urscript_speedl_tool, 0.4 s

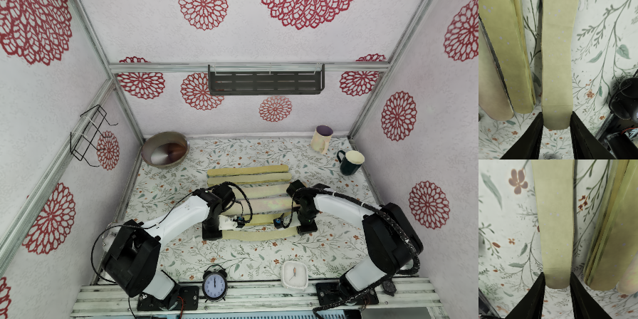R 245 862 350, 1 100 -4, -13 5 99, 35. L -95 824 314, -1 100 -2, 12 -2 -99, 35. Camera 892, 0 77 63, 100 0 0

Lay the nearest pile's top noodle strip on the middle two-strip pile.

speedl(in_tool([0.007, 0.020, -0.084, -0.10, 0.03, 0.00]), a=5) # right
rq_move(188) # right
speedl(in_tool([-0.014, -0.008, -0.033, 0.02, 0.02, -0.01]), a=5) # left
rq_move(190) # left
